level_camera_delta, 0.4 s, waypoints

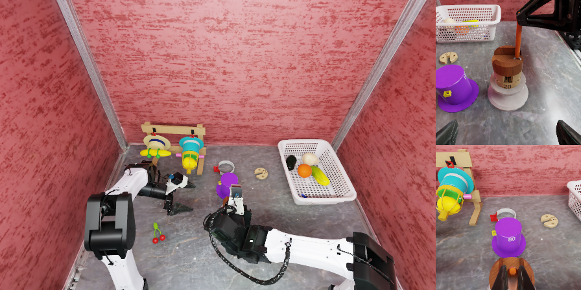R 64 674 388, 4 31 95, 100 -1 -4, 8. L -90 717 420, 94 35 -1, -1 0 -100, 88. Camera 888, 1 72 69, 100 -2 0

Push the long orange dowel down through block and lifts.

R500506500500499501492
